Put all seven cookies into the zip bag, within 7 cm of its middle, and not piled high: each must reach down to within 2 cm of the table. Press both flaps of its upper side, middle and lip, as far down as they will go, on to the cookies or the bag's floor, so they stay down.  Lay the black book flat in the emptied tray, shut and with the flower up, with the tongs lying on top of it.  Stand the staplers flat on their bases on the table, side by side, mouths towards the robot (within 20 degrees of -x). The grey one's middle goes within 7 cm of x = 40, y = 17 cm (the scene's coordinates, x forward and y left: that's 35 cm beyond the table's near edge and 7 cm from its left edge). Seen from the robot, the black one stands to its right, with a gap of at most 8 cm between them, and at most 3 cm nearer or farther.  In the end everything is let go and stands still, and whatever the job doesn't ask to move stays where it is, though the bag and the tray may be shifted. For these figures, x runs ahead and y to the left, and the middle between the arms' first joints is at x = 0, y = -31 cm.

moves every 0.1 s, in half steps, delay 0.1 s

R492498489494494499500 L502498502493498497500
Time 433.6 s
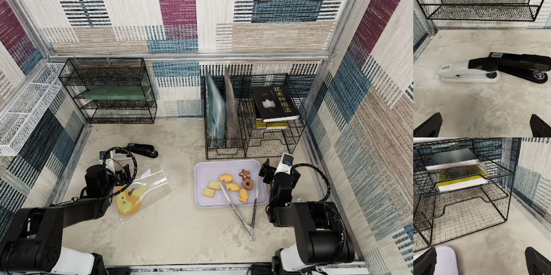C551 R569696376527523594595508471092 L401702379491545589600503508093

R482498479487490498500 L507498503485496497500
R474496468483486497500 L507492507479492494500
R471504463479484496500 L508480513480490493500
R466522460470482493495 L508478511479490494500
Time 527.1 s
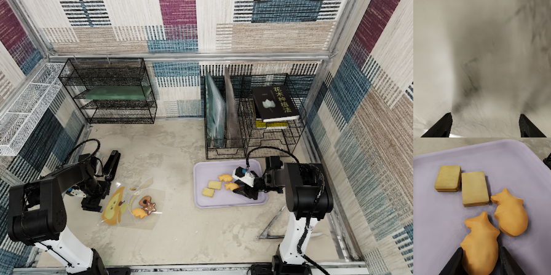C551 R524724365420557520525501597033 L388724348497600500512500599070

R496506503500500498468
R500506502498500498468
R502506502497500496468
R502460502
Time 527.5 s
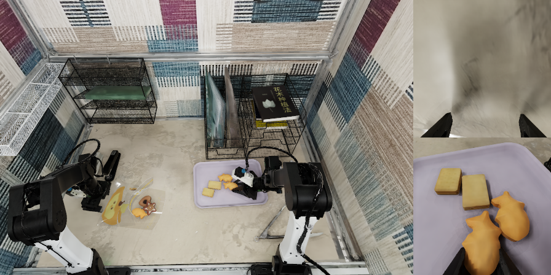C551 R524724365420556520524501597033 L388724348497600500512500599070

R502414500
R479380498499500494490
R453358499504500491490
R432400482503500495490
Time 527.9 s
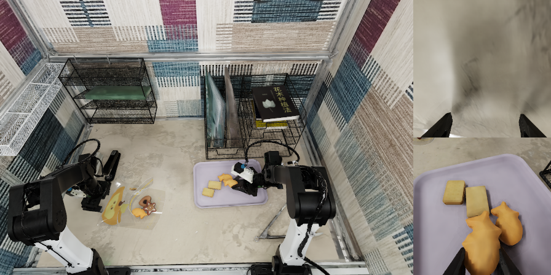C551 R521711365421558519523500597033 L388724348497600500512500599070

R428450465498502500490
R433488458494506503490
R458498473498508502490
R455486486507508503490
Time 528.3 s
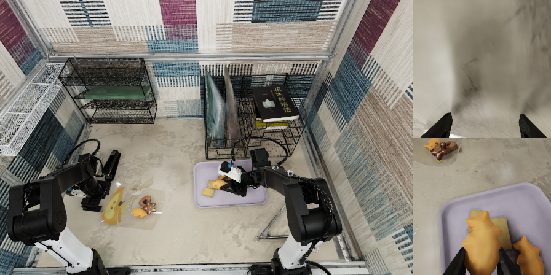C551 R507709356421560512520508598033 L388724348497600500512500599070

R448476491513508506490
R432478482516506507490
R447476490516506507490
R449474497516508509490
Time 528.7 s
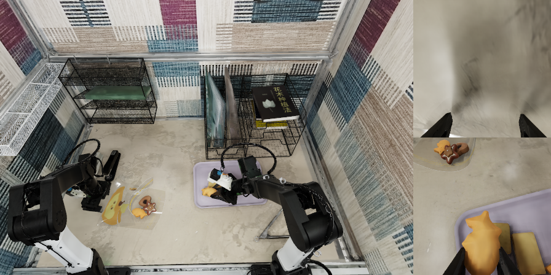C551 R498710349420559510519509598033 L388724348497600500512500599070

R443472498518508511490
R428472487518506511490
R444470494518506511490
R445468500519510513490
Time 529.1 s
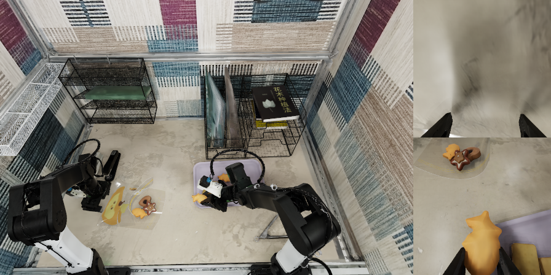C551 R488712343419558510518508598033 L388724348497600500512500599070

R441470499519510513490
R426474487517508513490
R442474495514508512490
R445480500512510512490
